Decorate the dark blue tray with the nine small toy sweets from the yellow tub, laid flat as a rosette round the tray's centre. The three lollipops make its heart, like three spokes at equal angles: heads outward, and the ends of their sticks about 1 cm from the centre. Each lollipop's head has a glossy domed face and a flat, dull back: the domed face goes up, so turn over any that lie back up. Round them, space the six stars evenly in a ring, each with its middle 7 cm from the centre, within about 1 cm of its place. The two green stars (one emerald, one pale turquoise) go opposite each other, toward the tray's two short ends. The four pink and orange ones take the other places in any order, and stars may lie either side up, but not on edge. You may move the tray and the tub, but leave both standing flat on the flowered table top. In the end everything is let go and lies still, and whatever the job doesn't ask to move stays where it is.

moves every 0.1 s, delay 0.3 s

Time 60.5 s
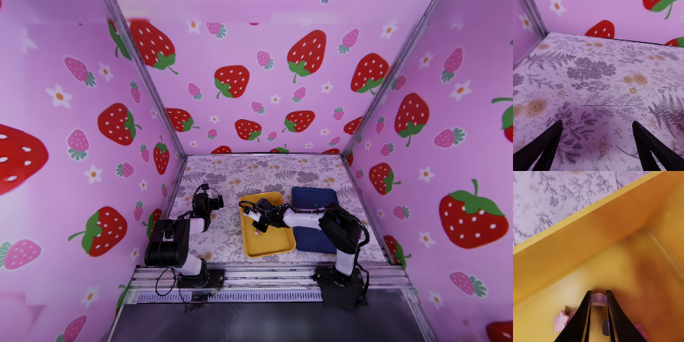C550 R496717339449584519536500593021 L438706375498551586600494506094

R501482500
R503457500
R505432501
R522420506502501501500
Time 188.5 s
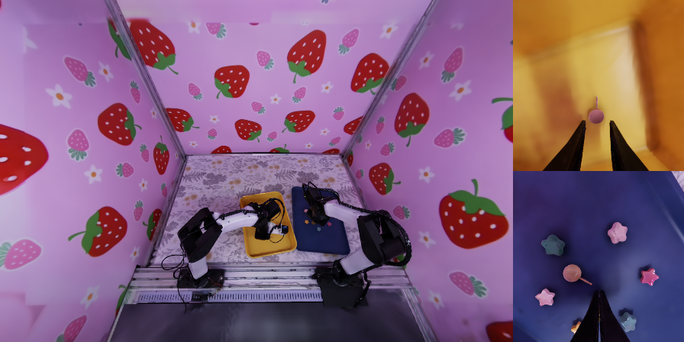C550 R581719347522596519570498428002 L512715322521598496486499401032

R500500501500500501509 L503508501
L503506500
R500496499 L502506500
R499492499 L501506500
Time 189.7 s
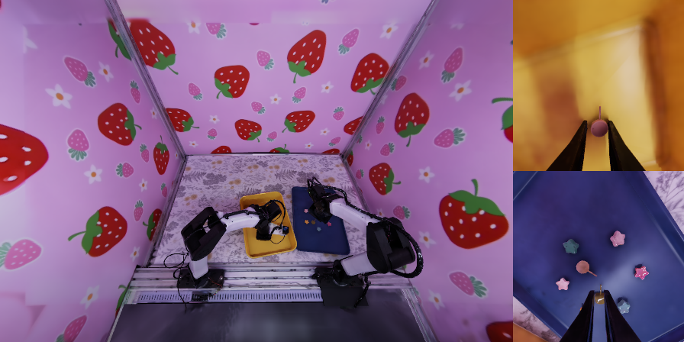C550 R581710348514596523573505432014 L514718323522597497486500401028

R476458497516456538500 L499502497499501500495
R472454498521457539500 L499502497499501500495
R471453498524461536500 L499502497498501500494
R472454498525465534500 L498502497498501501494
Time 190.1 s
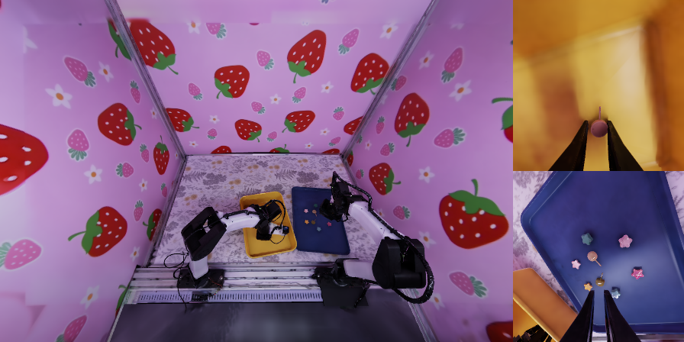C550 R583701347480594526582531452014 L514718323523597498487501401025

R476464499519474525500 L498502497498500501494
R481473500514483517500 L498502497498500501494
R485479500510489511500 L498502497498500501495
R489482501508493508500 L498502497498500501507
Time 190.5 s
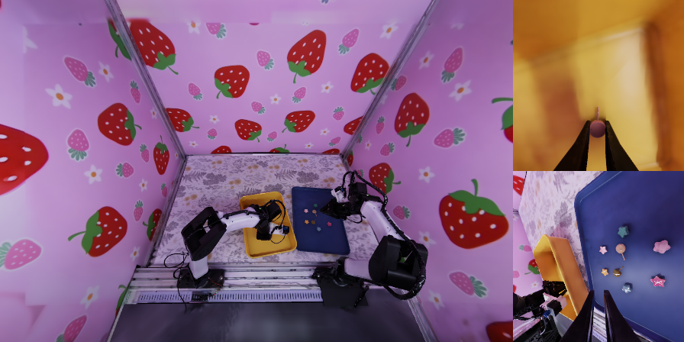C550 R580692346445578529578561484014 L514718323523597498486501401020

R492484502506496507500 L498502497
R493485503505497506500 L498502497
R495487503504498505500 L498502497
R497491502503499503500 L498502497
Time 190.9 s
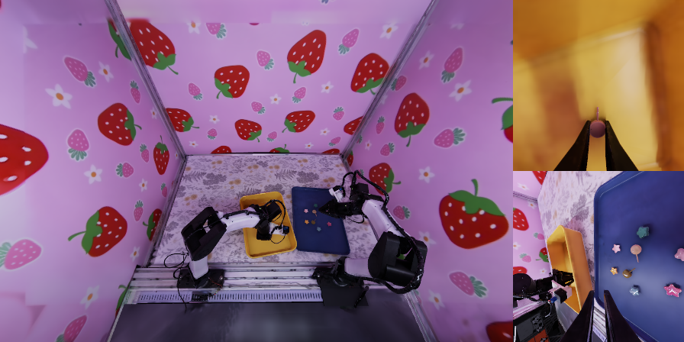C550 R577689345436572528574567496014 L514718323523597498486501401020

R498495501 L498502497
R500498500 L498502497
L498502497
L498502497
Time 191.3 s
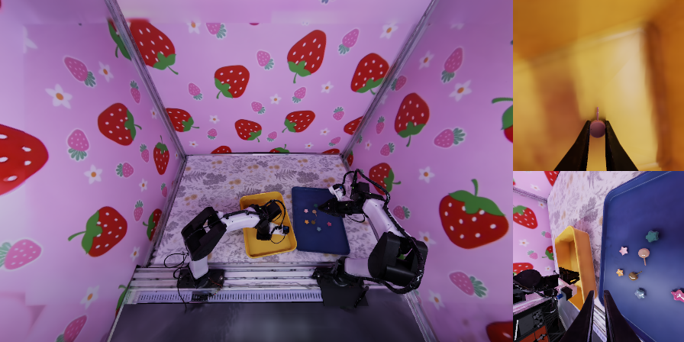C550 R575686345432568529571571500014 L514718323523597498486501401020

L498502497
L498502497
L498496497
L498491497
L499477498
L499464498
L501441501500494499500
L504422504503487497500
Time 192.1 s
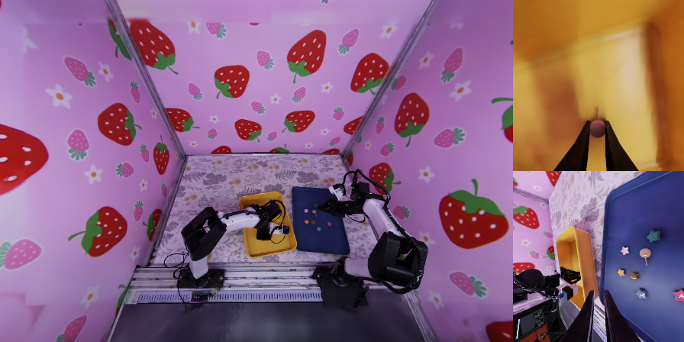C550 R575686345432567529570571500014 L514718323523597497486500401020

L503411507504480494500
L500408510504475492500
L495421513501470488500
L492433515499466483500
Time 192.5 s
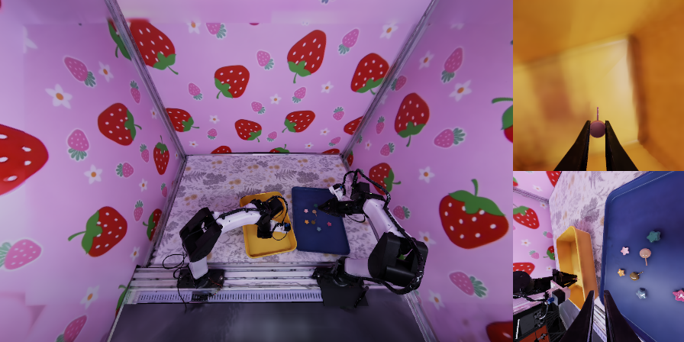C550 R575686345432567529570571501014 L515707322521598495492496400020

L492446517497464477500
L495452521496462472500
L499464522493462468500
L505470524492462464500
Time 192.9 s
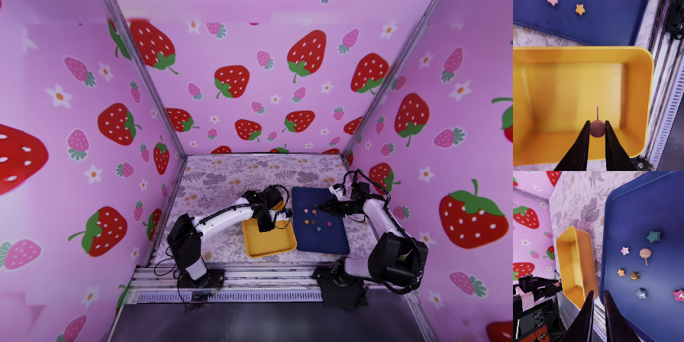C550 R575686345432567529570571501014 L515688324531595501518495402020

L508472527490463461500
L511468529489463458500
R489499502500500506511 L513462532487465456500
R478497504500500513511 L514459533486467454500
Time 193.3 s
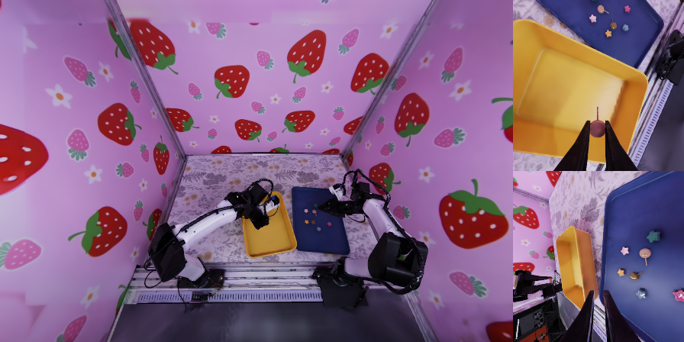C550 R575686345432567529570571501014 L511685328550587506551476417020

R457493508500500521506 L514458533485471454500
R438491510500499528500 L512459532484473454500
R427487512499500532500 L511458532484477454500
R427482516500501535500 L510456532484480454500
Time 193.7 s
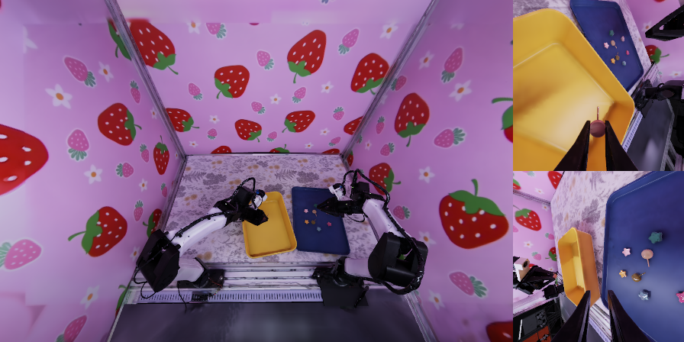C550 R573685346430565530568574499025 L511687333571569512564443449020

R428478521501502537500 L509456531485484456500
R429474523502502537500 L507458529486487458500
R426472523503502537500 L506457527491491461500
R419474520503501537500 L504455525497494462500
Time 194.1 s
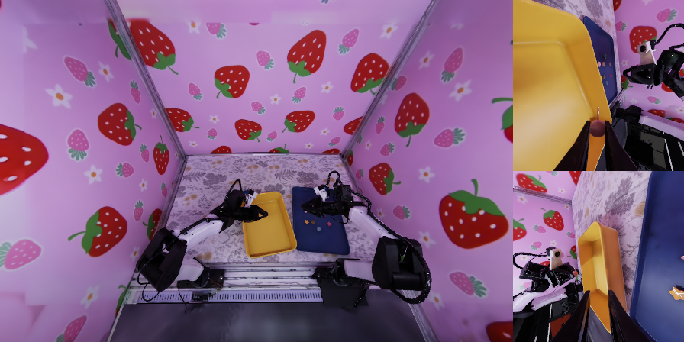C550 R553685347415546527547588497025 L512688339587546518549414485020

R426476513503501534500 L503454521504496468500
R435476509504502532500 L501454516509497473500
R451476506505503526500 L500453512513498480500
R467476504506504520500 L498456511514498485500
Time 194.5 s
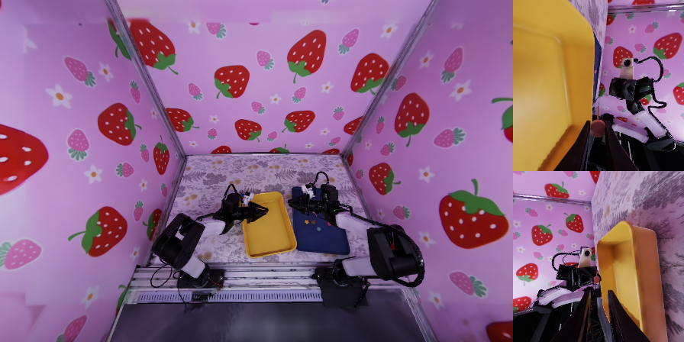C550 R536683353407526527525597495025 L514690344595524521522403510020

R484477502506504514500 L497462509513497489500
R497481502506504509500 L496468508511497492500
R500490501504503506500 L496474508509497494500
R501497499503502503500 L497476508509497495500
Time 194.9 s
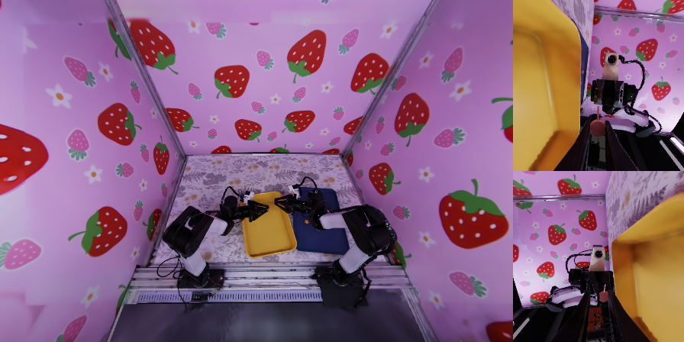C550 R521681354404508526507600494025 L515685346597510522508401510020

R501501498 L497478507508497496500
R501504498 L499481505507498497500
R500504498 L499484505505498498500
R500503499 L500489504504499498500
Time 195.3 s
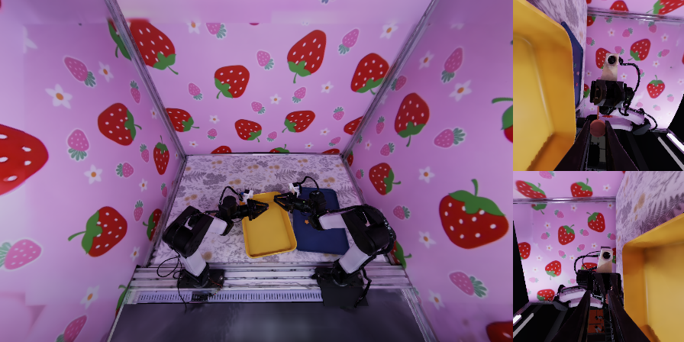C550 R521676355404502528501600498025 L514683347597506523504400507020

L500494504
L500498503
L500501502
R499502499 L500502501
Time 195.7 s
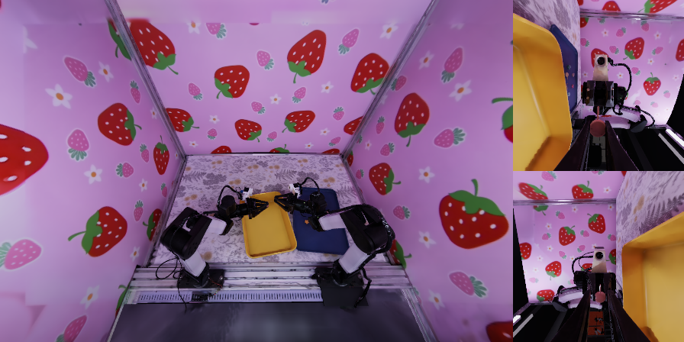C550 R522677355405501530501600499025 L514679347597502524502400502020

R499502499 L501502501
L501503500
L500503500
L500503500
L500503500
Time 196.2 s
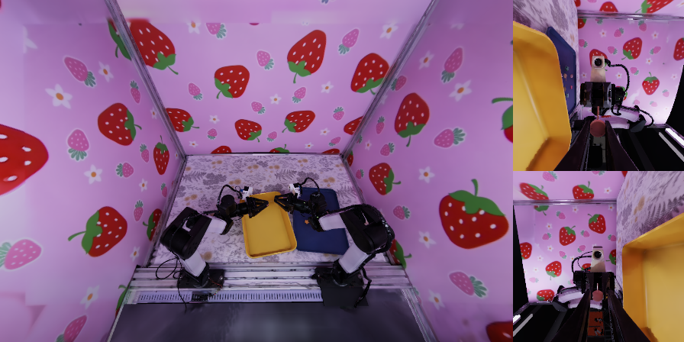C550 R522677355405501530501600499025 L514678348597501524501400501020

L500503500
L500503500
R496499499499504500500 L500503500
R491498499499509500500 L500503500
R487497499499512500500 L500503500
R487493502500515501500 L500502500
R489489507501513501500
R491490509501510501500
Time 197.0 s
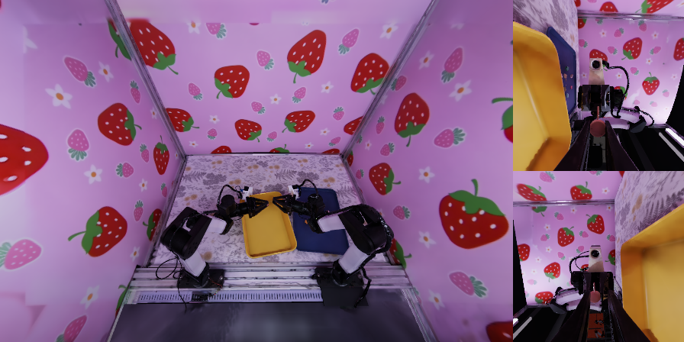C550 R519679353405503532502600497025 L514678348597501524501400501020

R494490509501507501500
R494490508502505501500
R494489508502503502500
R495488507502502502500
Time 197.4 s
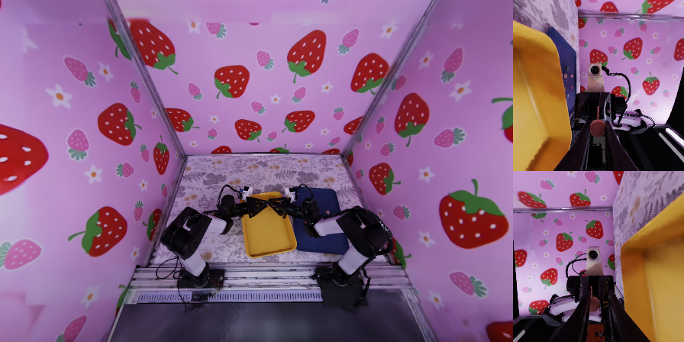C550 R514680352408504540502600496025 L514678348597501524501400501020

R497490507
R498492506
R498492505
R498492505
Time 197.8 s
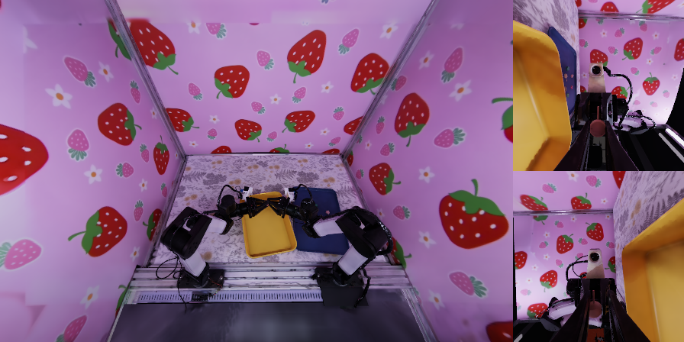C550 R513679353409503542502600497025 L514678348597501524501400501020

R497492505
R498493504
R499497502
hold
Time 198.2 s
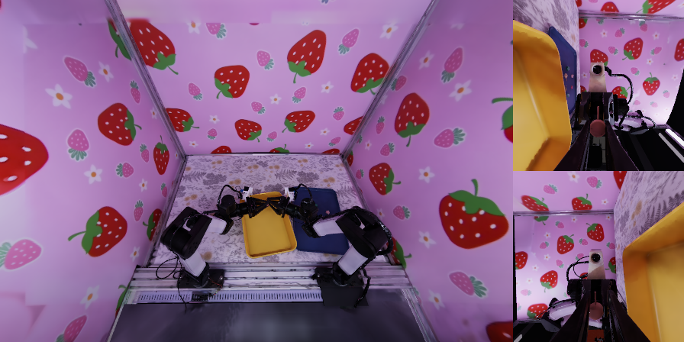C550 R513678353410503543502600498025 L514678348597502524501400501020

hold
hold
hold
hold
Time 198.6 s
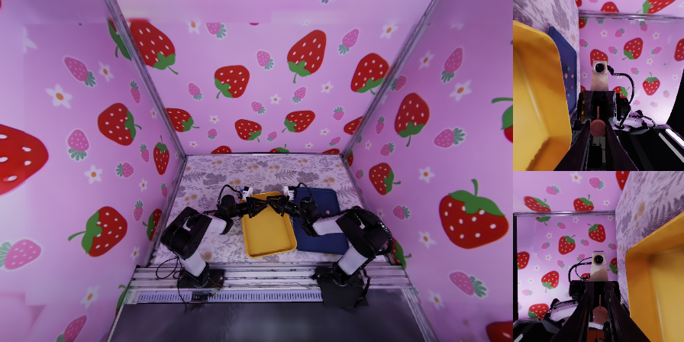C550 R512677354410502543501600498025 L514678348597502524501400501020

R500499500500500500495
R500499500500500500495
R500499500500500500492
R500498500501500500492
R500498500501500500492
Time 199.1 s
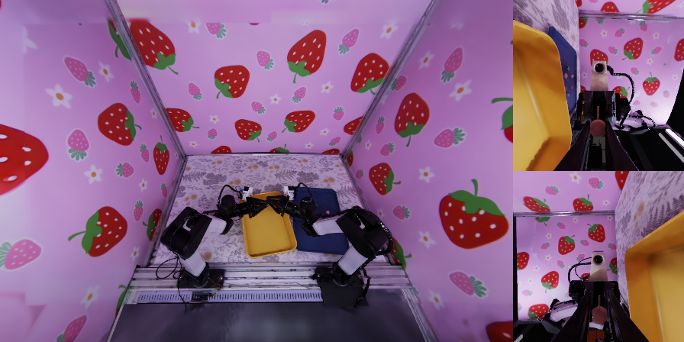C550 R512677354410502543501600498022 L514678348597502524501400501020

R500498500501500500493
R500498500501500500495
R500498500501500500495
R500498500501500500495
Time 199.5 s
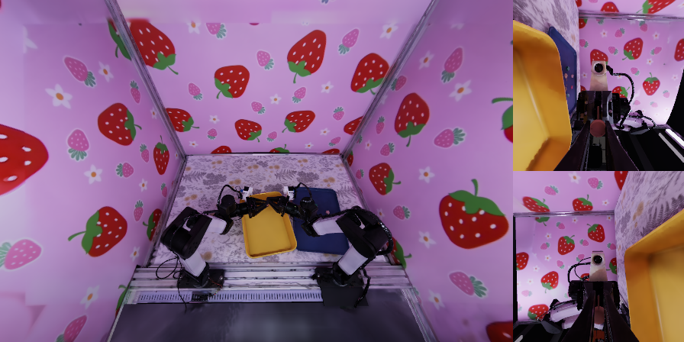C550 R512677354410502543501600497010 L514678348597502524501400501020

hold
hold
hold
hold
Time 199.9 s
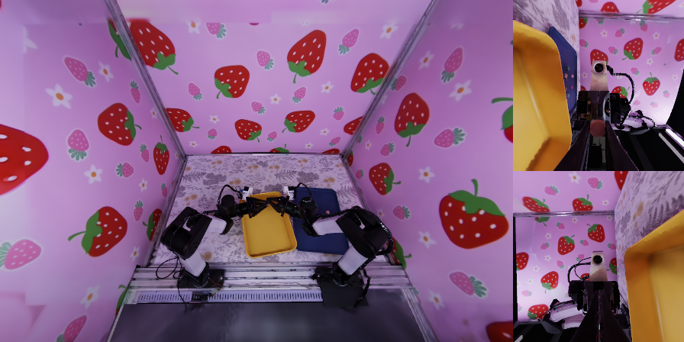C550 R512677354410503543501600497002 L514678348597502524501400502020

R500498500501500500506
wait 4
L500500499500500500514
L500500500500500500513
L500500500500500500508
